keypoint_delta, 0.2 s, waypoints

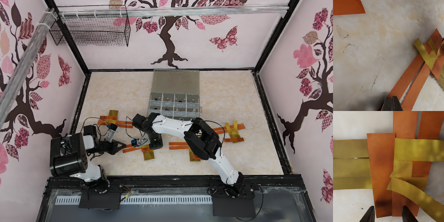R -74 965 394, 1 100 -1, -21 1 98, 29. L -250 980 395, 70 65 30, 70 -54 -46, 0. Camera 995, -2 85 53, 100 2 0

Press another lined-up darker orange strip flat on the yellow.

R478480495501501497499500506 L500506494492511493490511492
